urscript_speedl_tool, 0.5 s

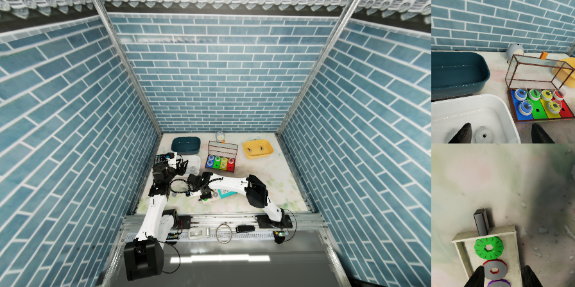R -64 841 260, -7 100 4, -20 -6 98, 37. L -199 680 412, 41 27 87, 90 -26 -35, 55. Camera 891, 1 77 63, 100 -1 0

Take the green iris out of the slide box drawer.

speedl(in_tool([0.006, -0.013, 0.012, 0.05, -0.06, -0.15]), a=5) # right
rq_move(158) # right
speedl(in_tool([0.000, 0.000, 0.000, 0.00, 0.00, 0.00]), a=5) # left
rq_move(104) # left
